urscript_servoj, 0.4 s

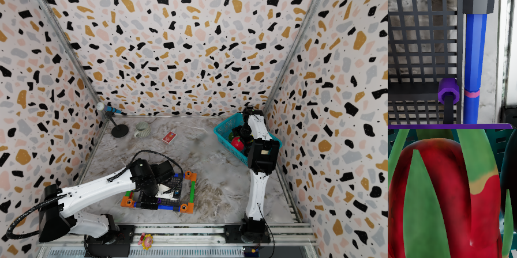R joints -7 135 124 -76 -3 57, 466 -348 81, 5 5 -100, -89 -45 -6, 99. L joints -58 82 68 -76 1 37, 122 103 144, -1 -1 -100, -100 9 0, 84. Camera -114 -55 889, 64 -1 -76, 0 -100 1
servoj([-0.1135, 2.3606, 2.1562, -1.3311, -0.0542, 0.9954]) # right
rq_move(14) # right
servoj([-1.0105, 1.4393, 1.1876, -1.3215, 0.0172, 0.6498]) # left
rq_move(51) # left

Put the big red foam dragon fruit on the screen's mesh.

servoj([-0.1056, 2.3376, 2.0768, -1.2493, -0.0407, 0.9939]) # right
rq_move(12) # right
servoj([-1.0107, 1.4398, 1.1774, -1.3111, 0.0173, 0.6465]) # left
rq_move(79) # left
